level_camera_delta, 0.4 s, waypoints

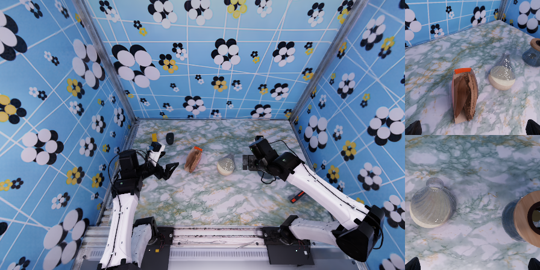R 244 687 391, -1 82 57, 100 1 0, 92. L -148 643 377, 66 37 65, 73 -13 -67, 92. Camera 895, 0 78 62, 100 0 0

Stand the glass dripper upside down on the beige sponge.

R503499498499500499501 L500500500500501498501
